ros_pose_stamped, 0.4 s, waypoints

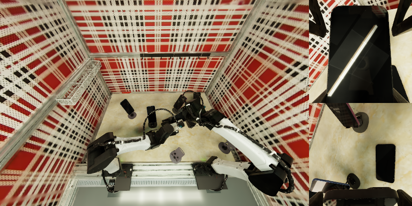R 295 -155 234, 59 11 -80, -63 -55 -54, 93. L 268 -83 191, 76 -56 -33, -64 -54 -55, 72. Camera -53 54 799, 63 0 -77, 0 -100 0
right_pose: {position: {x: 0.2947, y: -0.1548, z: 0.2343}, orientation: {x: -0.846, y: 0.431, z: -0.247, w: 0.194}}
right_gripper: {position: 0.0928}
left_pose: {position: {x: 0.2682, y: -0.0832, z: 0.1913}, orientation: {x: 0.660, y: -0.481, z: 0.577, w: 0.003}}
left_gripper: {position: 0.0716}

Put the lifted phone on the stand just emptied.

right_pose: {position: {x: 0.2951, y: -0.1550, z: 0.2337}, orientation: {x: -0.845, y: 0.432, z: -0.248, w: 0.193}}
right_gripper: {position: 0.0531}
left_pose: {position: {x: 0.2682, y: -0.0832, z: 0.1913}, orientation: {x: 0.662, y: -0.481, z: 0.575, w: 0.004}}
left_gripper: {position: 0.0311}
